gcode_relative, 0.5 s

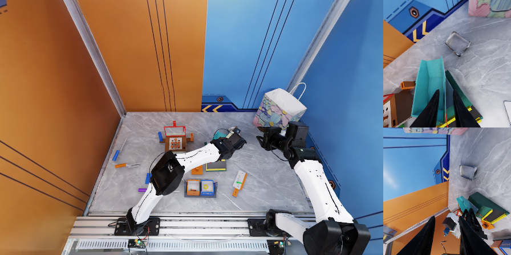R 356 -268 274, 80 34 -49, -51 -2 -86, 42. L 381 -121 138, 71 -15 -69, -48 -82 -32, 24. Camera -124 54 879, 64 1 -76, 1 -100 0

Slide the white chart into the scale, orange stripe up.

T1 G91 G1 X-82.9 Y35.8 Z-91.0 A-11.2 B25.0 C20.7 S48.0
T2 G91 G1 X53.5 Y77.8 Z17.5 A2.0 B0.4 C11.0 S24.4
